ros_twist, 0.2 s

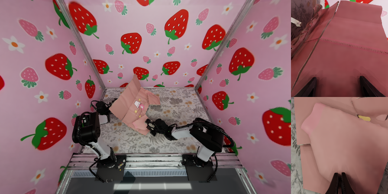R 236 43 30, 38 69 -62, 88 -48 0, 7. L 398 245 179, 55 -83 -3, 38 21 90, 73. Camera -52 63 799, 64 0 -77, -1 -100 0

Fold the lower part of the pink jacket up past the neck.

right_twist: {linear: {x: 0.000, y: 0.000, z: 0.000}, angular: {x: 0.00, y: 0.00, z: 0.00}}
right_gripper: {position: 0.005}
left_twist: {linear: {x: 0.006, y: 0.016, z: -0.026}, angular: {x: 0.00, y: 0.00, z: 0.00}}
left_gripper: {position: 0.058}
